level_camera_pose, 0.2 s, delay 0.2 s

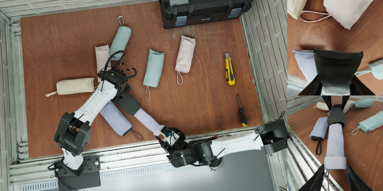R 88 1125 31, -64 58 50, 65 7 75, 52. L -105 1124 205, -2 100 -3, 71 3 71, 51. Camera 1193, 1 98 18, 100 -1 0
R522781258436558550565507575052 L474781301498600497571503571051

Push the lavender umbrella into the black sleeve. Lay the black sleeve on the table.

R520780260434549556566505575040 L475779299500600499571501571041
